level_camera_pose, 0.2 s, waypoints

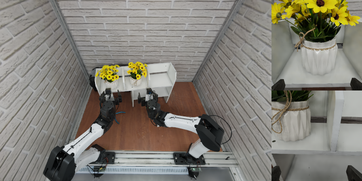R 73 629 503, -16 8 98, 99 -1 16, 94. L -173 589 481, -14 1 99, 99 2 14, 94. Camera 885, 0 76 64, 100 0 0
R518657376484508598599499516094 L457647370486501599599502514094

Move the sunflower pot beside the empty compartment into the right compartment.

R510651376486504599599498514094 L457647370487501599599501513094
